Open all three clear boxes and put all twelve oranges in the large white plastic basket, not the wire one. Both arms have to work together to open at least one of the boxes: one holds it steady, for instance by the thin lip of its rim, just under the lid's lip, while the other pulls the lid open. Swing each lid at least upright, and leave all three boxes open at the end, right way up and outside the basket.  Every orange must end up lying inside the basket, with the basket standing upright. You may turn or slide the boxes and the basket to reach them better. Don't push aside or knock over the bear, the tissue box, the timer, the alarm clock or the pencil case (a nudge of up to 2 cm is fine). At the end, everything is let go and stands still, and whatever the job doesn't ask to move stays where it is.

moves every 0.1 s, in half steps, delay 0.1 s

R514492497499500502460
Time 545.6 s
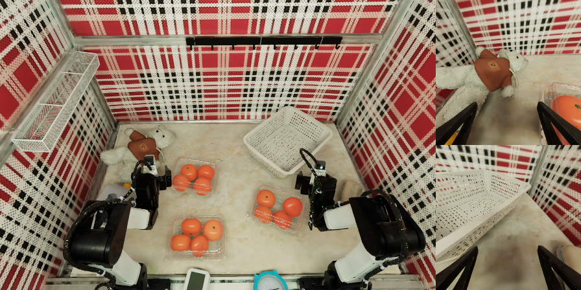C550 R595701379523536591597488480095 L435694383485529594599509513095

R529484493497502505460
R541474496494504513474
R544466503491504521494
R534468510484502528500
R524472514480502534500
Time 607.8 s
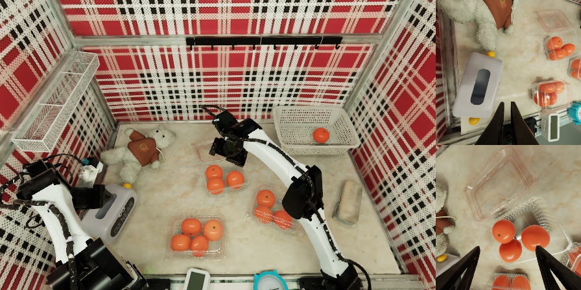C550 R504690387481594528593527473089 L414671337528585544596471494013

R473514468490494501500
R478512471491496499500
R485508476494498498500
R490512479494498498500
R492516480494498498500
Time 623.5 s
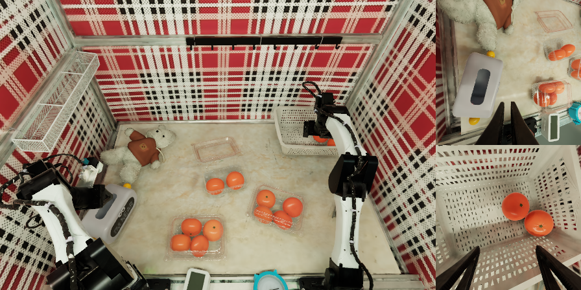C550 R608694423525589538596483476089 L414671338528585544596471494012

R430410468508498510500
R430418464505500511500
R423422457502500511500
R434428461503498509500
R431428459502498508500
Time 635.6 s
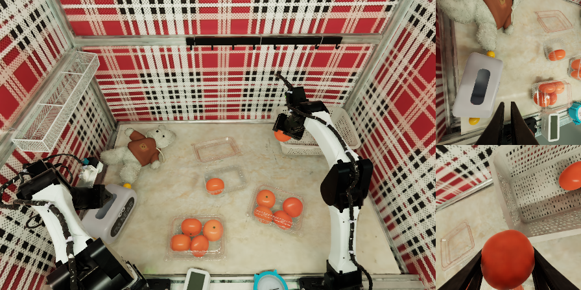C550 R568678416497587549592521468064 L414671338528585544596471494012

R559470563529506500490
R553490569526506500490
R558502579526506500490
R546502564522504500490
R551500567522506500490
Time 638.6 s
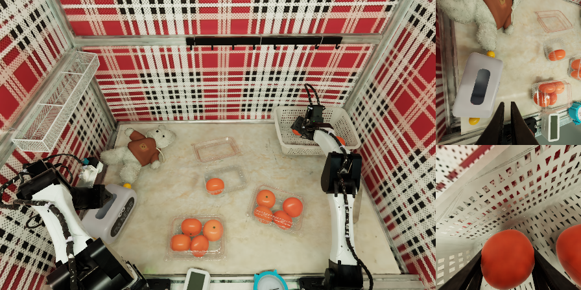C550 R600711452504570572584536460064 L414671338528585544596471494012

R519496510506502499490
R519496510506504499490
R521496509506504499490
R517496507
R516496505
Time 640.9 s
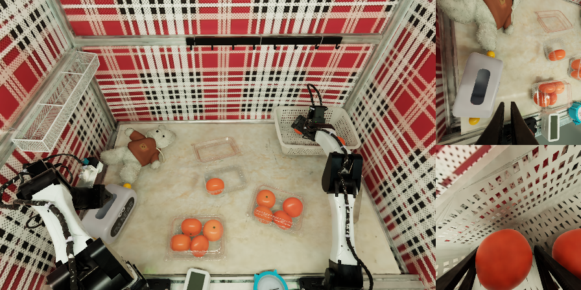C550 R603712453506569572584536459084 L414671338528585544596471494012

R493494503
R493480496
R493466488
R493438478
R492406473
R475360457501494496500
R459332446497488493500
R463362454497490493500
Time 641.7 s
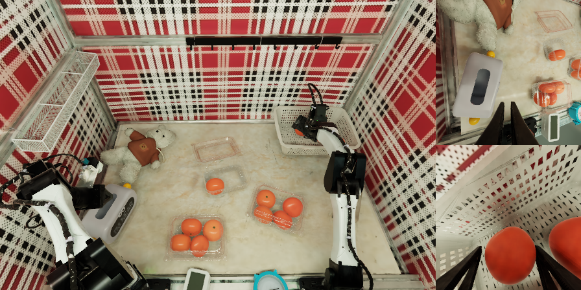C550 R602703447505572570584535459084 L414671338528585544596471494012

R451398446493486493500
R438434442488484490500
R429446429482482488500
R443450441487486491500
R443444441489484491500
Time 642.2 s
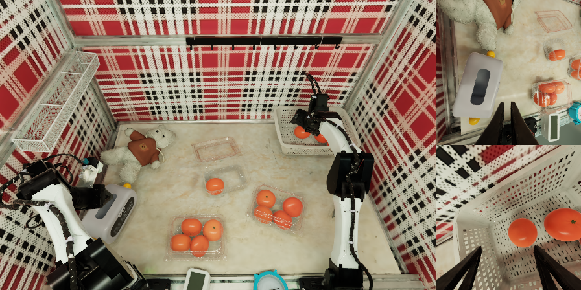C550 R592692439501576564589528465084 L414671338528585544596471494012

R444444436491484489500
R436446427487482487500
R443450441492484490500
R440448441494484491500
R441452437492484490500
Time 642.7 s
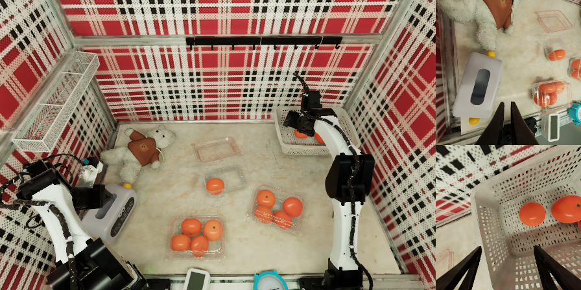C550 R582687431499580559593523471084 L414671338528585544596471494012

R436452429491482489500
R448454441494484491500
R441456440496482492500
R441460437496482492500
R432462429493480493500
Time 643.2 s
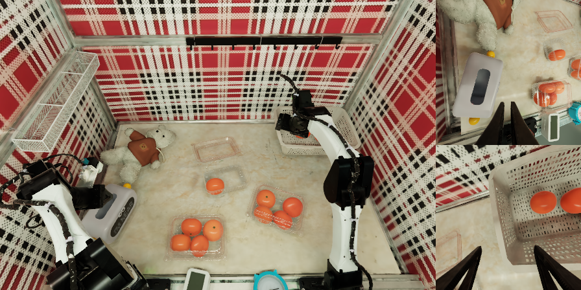C550 R572683423496584555596518480084 L414671338528585544596471494012

R444462444496484495500
R442464443498482496500
R443470438496482495500
R434474430494480494500
R442470443498482496500
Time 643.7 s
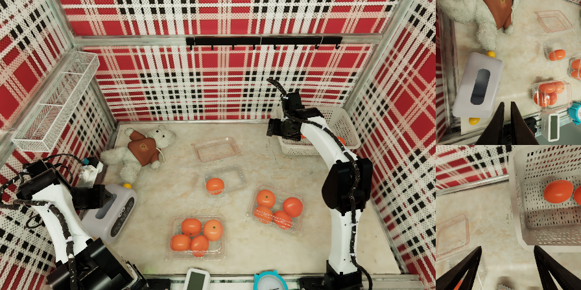C550 R560682414492586550598514490084 L414671338528585544596471494012

R441474440498482496500
R444478436498482496500
R436482429495480497500
R448480441497482498500
R446482440497482498500
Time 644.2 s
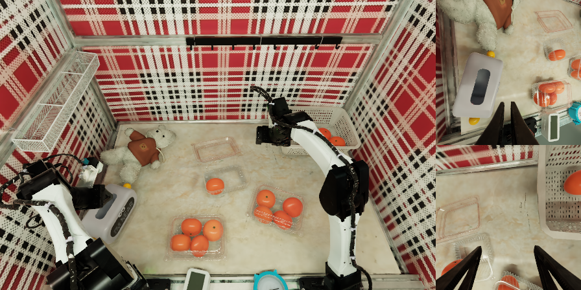C550 R545683405488589544599512503084 L414671338528585544596471494012

R446486436497482498500
R439490426494478498500
R447484439496482499500
R445484438497480501500
R448488434497480501500
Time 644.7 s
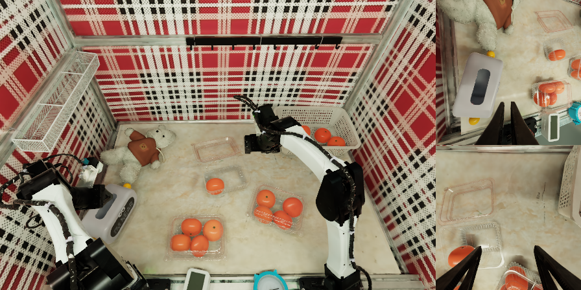C550 R535685396485591539599511513084 L414671338528585544596471494012

R439492426496478499500
R446484440497480501500
R446484440499480502500
R449488435499480502500
R443494426497478501500
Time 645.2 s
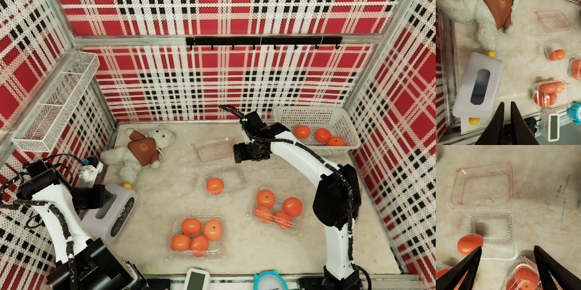C550 R525688387482592534597510524084 L414671338528585544596471494012

R449486440501480503500
R448484441502480504500
R448484441504480505500
R442486435504478505500
R448482444504480505500
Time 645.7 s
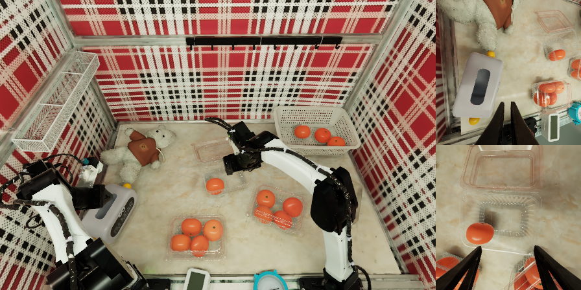C550 R515691378479593529593510534084 L414671338528585544596471494012

R455482449506482506500
R465484458506484506500
R470486459504486505500
R467484459504486508500
R471482464504488508500
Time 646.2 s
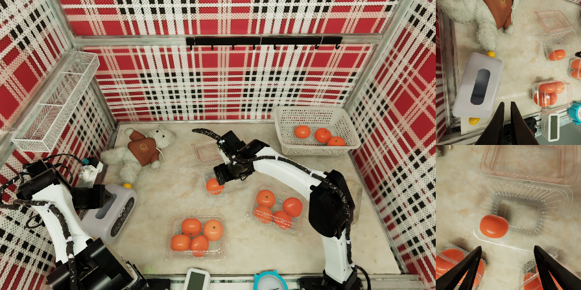C550 R506694370475593527589511544084 L414671338528585544596471494012

R479482470504490505500
R483480475506492506500
R485482476506492506500
R486486474504492505500
R487486477504492505500
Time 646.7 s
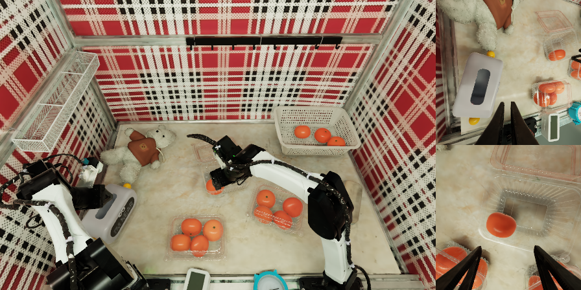C550 R503695367474593526588511547084 L414671338528585544596471494012

R487484477503492507500
R490484479504494505500
R493482481504496505500
R493478481504496505500
R495478482504496505500
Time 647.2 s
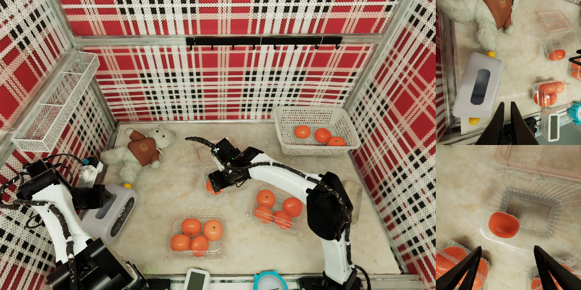C550 R502697366473593526587512549084 L414671338528585544596471494012

R497476483502496504500
R497476483502496504500
R497476486502496504500
R499484490
R502496494
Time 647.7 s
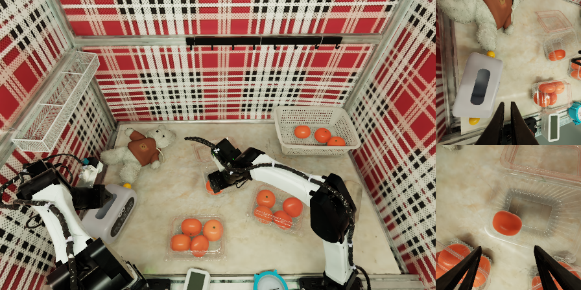C550 R501693365471592527586513550084 L414671338528585544596471494012

R502506497
R502508497
R501506498
R500504500
R500504500
R500504500
R500504500
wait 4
R494518508500500500507
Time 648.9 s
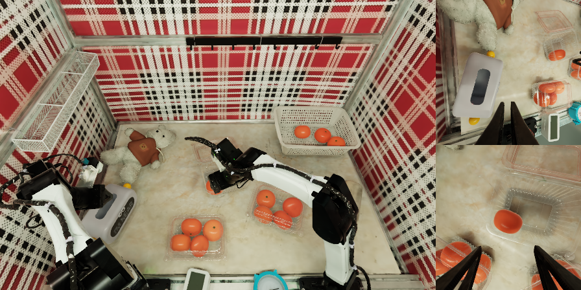C550 R501693364471592526585513551084 L414671338528585544596471494012

R491532513500500500507
R483556522
R480574527
R483564525
R489556524
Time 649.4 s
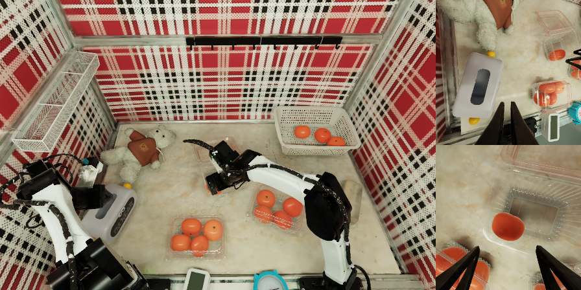C550 R499701366472593525585512551090 L414671338528585544596471494012

R491546525
R493538522
R495544518
R496542517
R497542515
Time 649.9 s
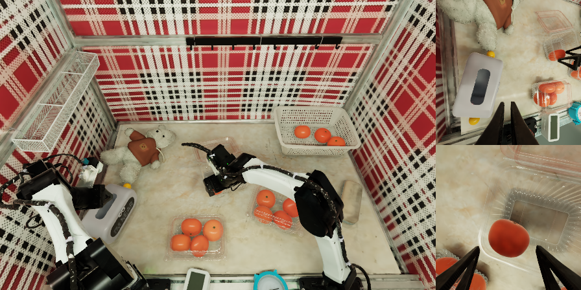C550 R497706368470592526585513552090 L414671338528585544596471494012

R499540516
R504536512
R507540512
R509546511499504494500
R511550512499504494500
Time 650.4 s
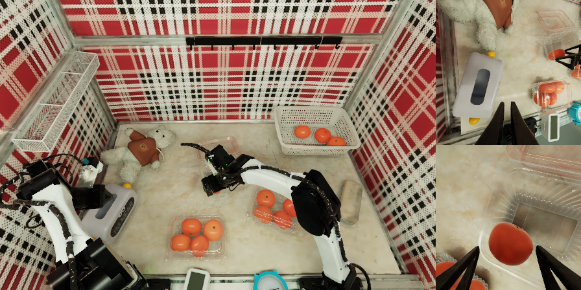C550 R494707369467591527584515553090 L414671338528585544596471494012

R513552513497504493500
R516552508497504491500
R520550506495504489500
R526550505496506488500
R526548505496506488500
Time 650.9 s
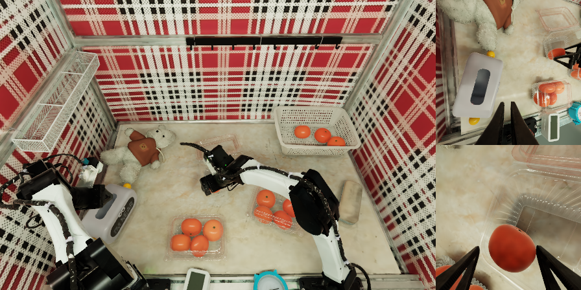C550 R492708370464589527583517553090 L414671338528585544596471494012

R527548503494506487500
R527548503494506487500
R528546502494506487460
R529540500494504487460
R534540496494504484467
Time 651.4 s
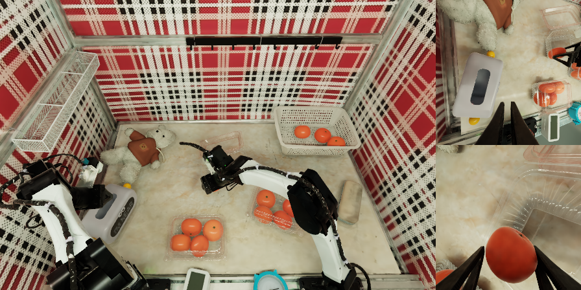C550 R492709372464589529583517553069 L414671338528585544596471494012

R525534490493502488478
R515516491496500492478
R515514491494500494478
R514514490494500494490
R514514490494500494490
R514514490494500494490
R514514490494500494490
R514514490494500494490
R513514492494500494490
R514514490494500494490
R514514490494500494490
R518492488494500494490
R521470483494500494490
R530426477494500494490
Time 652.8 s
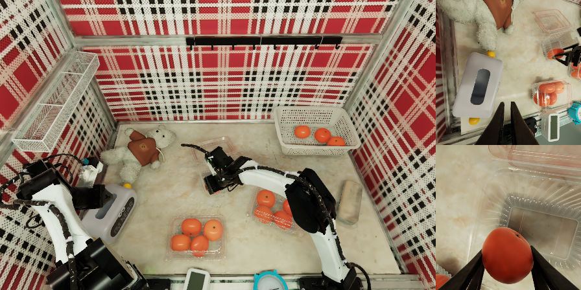C550 R494712372467590528585514551064 L414671338528585544596471494012

R537382469496500495490
R549354494499504494490
R528360512507504504490
R529346543514508507490
R542366549516510505490
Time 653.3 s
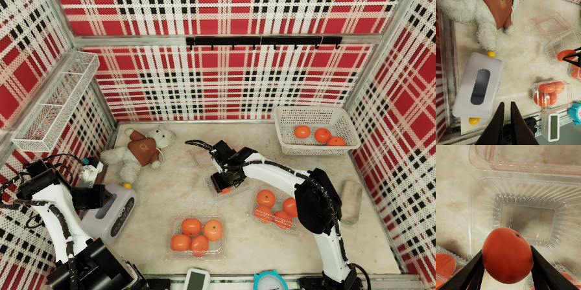C550 R505702369480596521587508548064 L414671338528585544596471494012

R552376556517510504490
R560392559517512504490
R539408543516508505490
R533408544517506507490
R535408549519506508490
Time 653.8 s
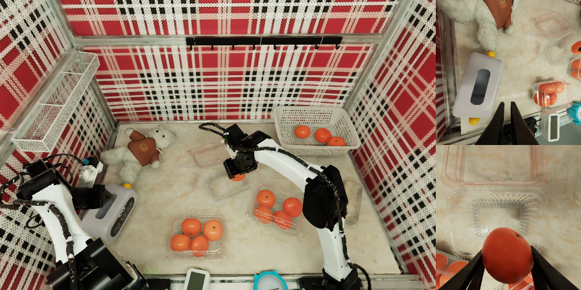C550 R518694378489597523592501540064 L414671338528585544596471494012

R545406559519510508490
R534416551521508509490
R538420551519508508490
R539426550520508506490
R547418560522510507490
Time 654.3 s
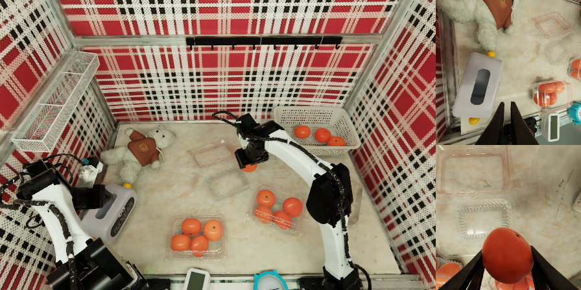C550 R528689384493596526594497535064 L414671338528585544596471494012

R530426553521508509490
R537428556522508507490
R540434555522508507490
R550434559523508505490
R535436552522508507490
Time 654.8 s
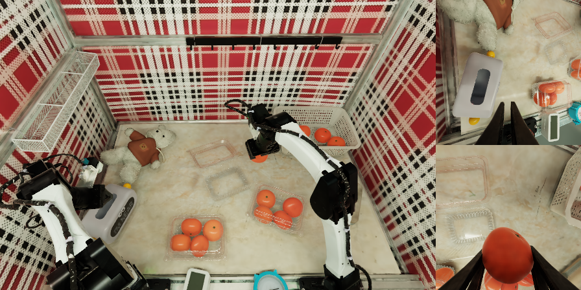C550 R541683392497595531596494527064 L414671338528585544596471494012

R539434554523508505490
R540434555524508507490
R553432561526510505490
R540436553524508507490
R545436556526508505490
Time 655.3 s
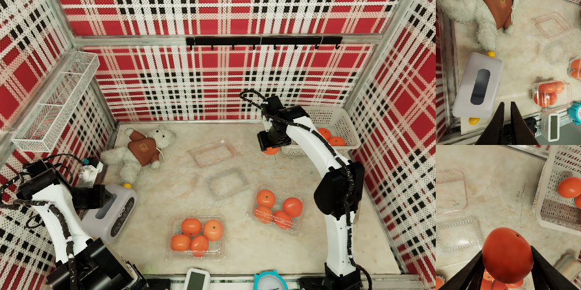C550 R553679400502594535598490519064 L414671338528585544596471494012

R545438556526508505490
R554436564528508504490
R540440555526506505490
R546444557527508503490
R546448561528508504490
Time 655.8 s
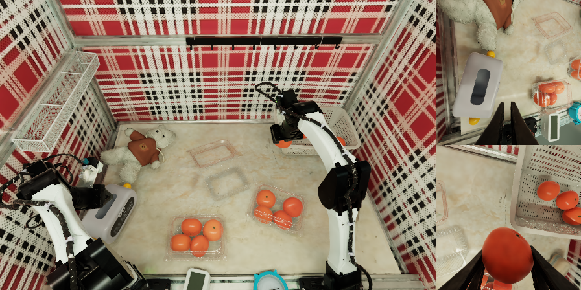C550 R565678406507592538598487512064 L414671338528585544596471494012

R556450568529510503490
R543448562529508503490
R545452566529508503490
R547456567531506501490
R554462574531508501490
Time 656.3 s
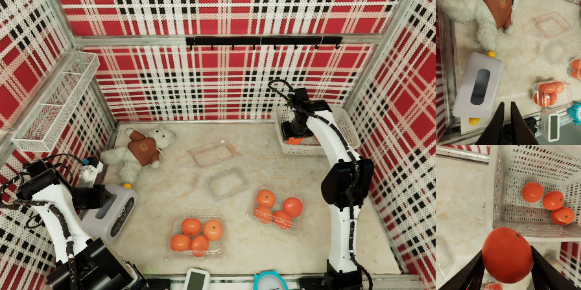C550 R576680411512591539599485506064 L414671338528585544596471494012

R541458565529506503490
R545462566529508500490
R547464567529508500490
R555468572530510498490
R544462565529508500490
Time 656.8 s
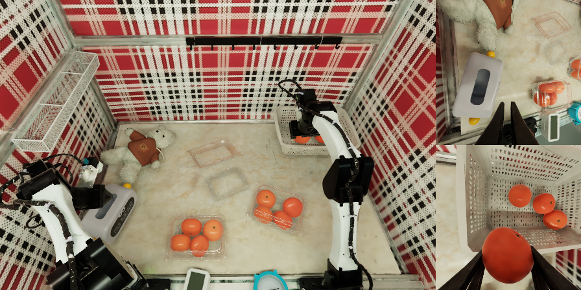C550 R588685418517590539598482500064 L414671338528585544596471494012

R549468561527508499490
R549472561527506499490
R555478565526508498490
R542472559526506498490
R543480555526506498490
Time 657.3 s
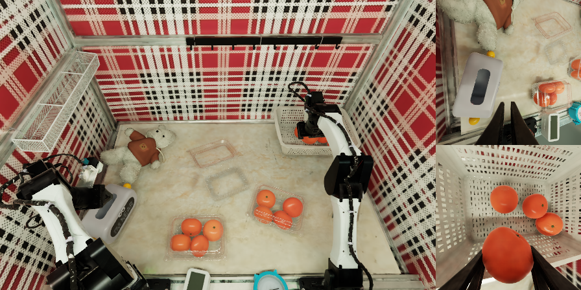C550 R599693423522590538598479494064 L414671338528585544596471494012

R540488548523506498490
R546498550523506498490
R538498547520506499490
R531502540517506499490
R520498535517504499490
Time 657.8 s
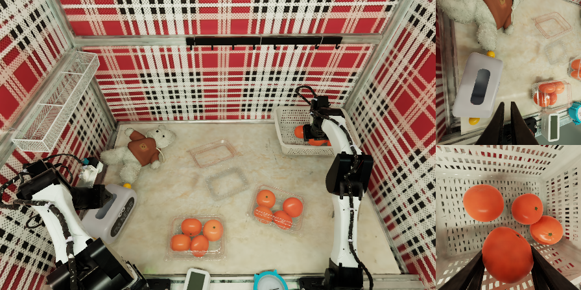C550 R609702425526590535597476489064 L414671338528585544596471494012

R512490537520502499490
R512486537520500499490
R512484537522500500490
R512476537522502500490
R508476534521502502490
